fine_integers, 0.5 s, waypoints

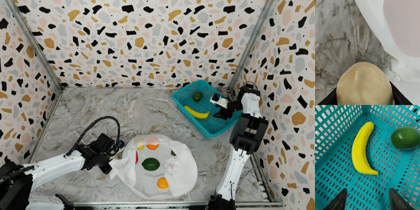R 494 -406 83, 33 54 -77, 91 -39 12, 65. L 226 159 30, 29 -14 -95, -72 -68 -13, 63. Camera -121 -55 888, 63 -2 -77, -1 -100 1
49438,-40574,8298,-22448,-15506,-8899,6478,22616,15859,3034,28282,-12573,5141,6255

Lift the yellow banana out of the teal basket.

48941,-40027,8049,-22245,-15106,-8683,6424,22271,16103,3092,28278,-12531,5036,5402
